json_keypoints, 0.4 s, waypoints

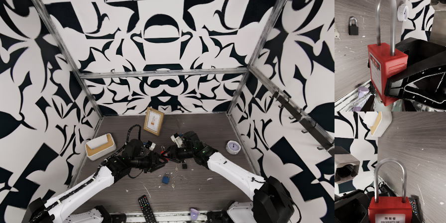R 255 -2 210, 11 87 -49, 7 -50 -86, 38. L 214 6 219, 13 -86 -49, 10 -48 87, 33. Camera -62 -17 877, 70 0 -72, -2 -100 -2
{"right": {"points": [242.2, -105.5, 268.7, 253.4, 12.9, 235.2, 257.5, -16.2, 184.7]}, "left": {"points": [199.1, 109.4, 278.2, 216.8, -6.7, 242.1, 211.7, 19.0, 195.9]}}

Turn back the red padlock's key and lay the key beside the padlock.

{"right": {"points": [242.3, -105.3, 269.1, 254.8, 3.4, 218.8, 256.2, -6.6, 201.5]}, "left": {"points": [201.5, 107.0, 273.3, 219.0, -9.0, 236.4, 213.4, 17.3, 189.9]}}
